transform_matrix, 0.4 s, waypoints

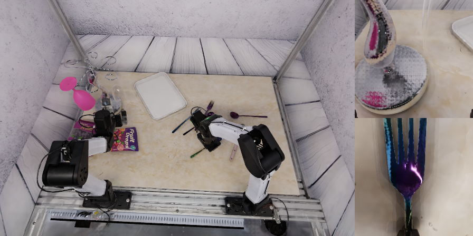R 277 -142 19, 10 -15 -98, -81 -58 1, 4. L 397 346 103, 89 17 -42, 16 -98 -6, 93. Camera -114 -2 927, 51 2 -86, 5 -100 0
right matrix: 0.572 -0.814 0.096 0.277 -0.800 -0.580 -0.151 -0.142 0.179 0.010 -0.984 0.019; gripper: 0.004
left matrix: 0.424 0.160 0.891 0.397 0.009 -0.985 0.173 0.346 0.906 -0.065 -0.419 0.103; gripper: 0.093

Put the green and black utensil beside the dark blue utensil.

right matrix: 0.671 -0.729 0.136 0.288 -0.712 -0.685 -0.158 -0.156 0.208 0.009 -0.978 0.079; gripper: 0.000
left matrix: 0.424 0.161 0.891 0.397 0.009 -0.985 0.173 0.346 0.906 -0.065 -0.419 0.104
